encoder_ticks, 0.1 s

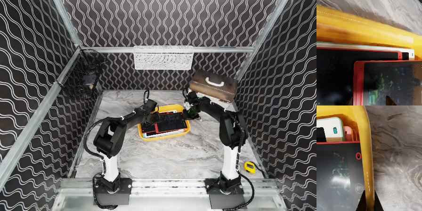R joints 19 119 92 -50 -7 12, 417 -140 58, 17 19 -97, 15 -97 -17, 8. L joints -28 109 73 -25 9 -47, 392 71 65, 34 -36 -87, 20 -87 44, 53. Camera -119 58 882, 62 0 -78, 1 -100 0
2259,3404,3093,1484,1965,2181,8,1727,3292,2878,1768,2154,1515,53

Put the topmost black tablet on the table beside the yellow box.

2262,3411,3093,1471,1953,2187,0,1759,3223,2794,1932,2238,1452,45
